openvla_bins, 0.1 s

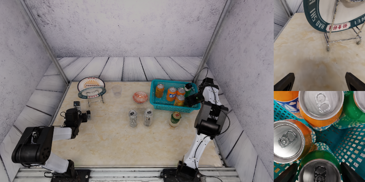R 378 77 971, -18 33 93, 91 -31 29, 74. L -390 150 958, -12 -31 94, 99 -4 12, 88. Camera 884, -1 -66 -75

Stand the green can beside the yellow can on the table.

128 128 128 128 128 128 202 128 128 128 128 128 128 255
